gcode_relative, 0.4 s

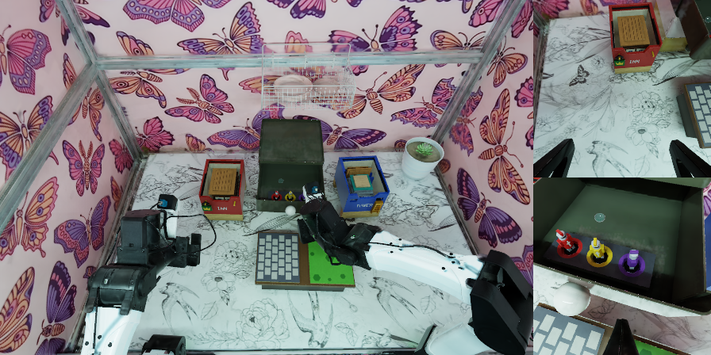R 337 -40 175, 76 18 -62, 25 -97 2, 0. L 233 282 255, 71 -9 -70, -13 -99 -1, 86. Camera -123 71 906, 64 0 -77, -1 -100 -1

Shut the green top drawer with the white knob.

T1 G91 G1 X46.5 Y-1.8 Z0.3 A-0.1 B-0.1 C0.7 S0.0
T2 G91 G1 X0.0 Y0.0 Z0.0 A0.0 B0.0 C0.0 S85.7
